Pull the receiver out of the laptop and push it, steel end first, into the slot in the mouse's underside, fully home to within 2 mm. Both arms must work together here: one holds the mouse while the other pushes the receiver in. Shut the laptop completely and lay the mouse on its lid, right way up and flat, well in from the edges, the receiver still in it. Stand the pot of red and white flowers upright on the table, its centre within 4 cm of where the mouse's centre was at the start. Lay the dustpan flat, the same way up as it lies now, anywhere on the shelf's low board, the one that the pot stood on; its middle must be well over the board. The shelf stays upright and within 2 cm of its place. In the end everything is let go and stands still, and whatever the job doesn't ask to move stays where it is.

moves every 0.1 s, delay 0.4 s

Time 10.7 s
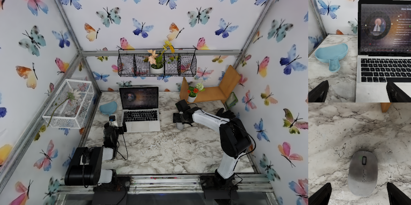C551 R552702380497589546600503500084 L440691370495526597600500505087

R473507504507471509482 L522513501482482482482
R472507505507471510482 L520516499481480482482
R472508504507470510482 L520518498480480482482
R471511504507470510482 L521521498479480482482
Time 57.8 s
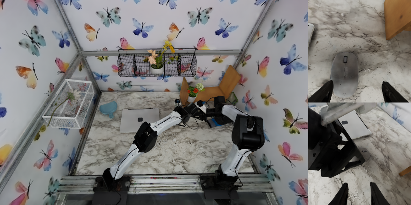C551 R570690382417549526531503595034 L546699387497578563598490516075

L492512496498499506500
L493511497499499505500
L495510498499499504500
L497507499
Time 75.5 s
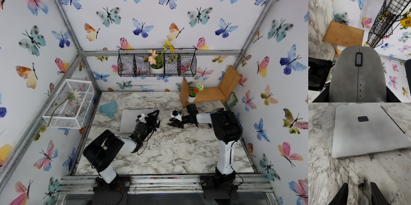C551 R532712378413549510512502599034 L511672370557499582479403514062

L501498499
hold
L500502500
L500502500
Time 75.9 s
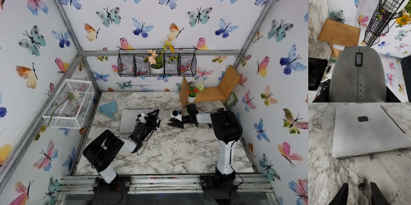C551 R532712378413549510512502599034 L511670370558495581477403511062

L500502501
L500502500
L500502500
L500502501
L500502501
hold
hold
R500501500
R500501501
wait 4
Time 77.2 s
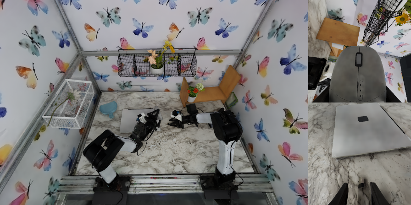C551 R532712378413549510512502599034 L511670370559494581476403511062

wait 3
R500498501
R500498501
R500498501
R500498501
R500498501
R500498501
R500498501
R500500502
R499501502
R498506504501498500500
R497510506
R496512507500497500500
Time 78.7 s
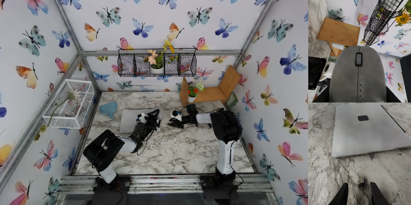C551 R532713378413549510512503599034 L511670370559495581476403511062

R496512505500497500500
R497508504500497500500
R498505503
R499502504
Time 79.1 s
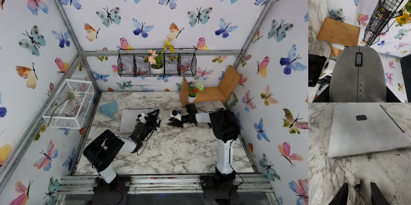C551 R531715380414549509512502599034 L511670370559495581476403511062

R499501504
R500501504
R501502503
R501502503
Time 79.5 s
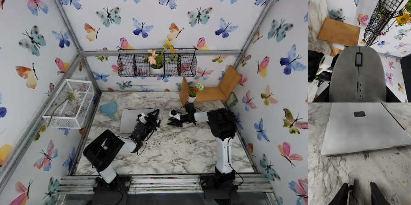C551 R531716382414550508511502599034 L511670370559495581476403511062

R502502502
R502501498
R503500494
R503500491
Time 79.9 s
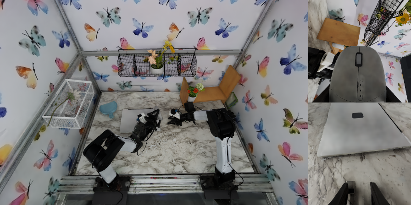C551 R530716384414550508510501600034 L511670370559495581476403511062

R504499489
R505498487
R504494490
R504492492
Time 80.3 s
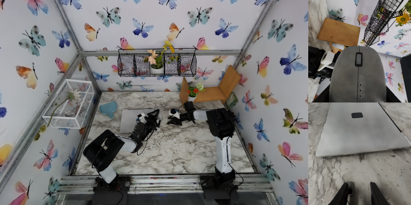C551 R530716385414550507509501600034 L511670370559495581476403511062

R503489495503500501500
R503489496503500501500
R502489498504500501500
R502489500504500501500
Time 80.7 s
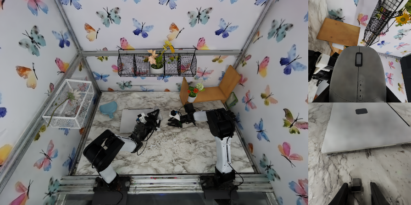C551 R531719381414550505509505599034 L511670370559495581476403511062

R502489500504500501500
R502489500504500501500
R502489500504500501500
R502490501503500501500
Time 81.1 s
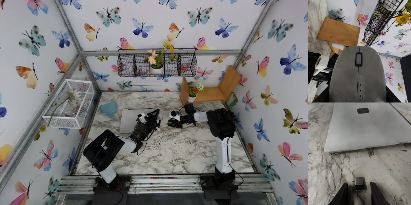C551 R531719380414550505509505599034 L511670370559495581476403511062

R501493502
R501498501
hold
hold
